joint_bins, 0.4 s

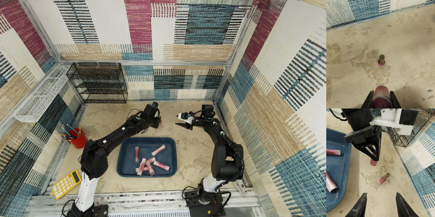R joints -10 89 63 -22 -63 -72, 388 -225 210, 46 82 -35, 86 -30 42, 44. L joints -45 125 113 -34 -10 -12, 440 -88 163, 59 -35 -72, -49 -87 3, 24. Camera -116 -48 911, 65 -10 -75, -14 -99 2

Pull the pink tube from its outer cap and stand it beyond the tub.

117 93 109 106 137 99 119 127 172 177 118 129 128 0
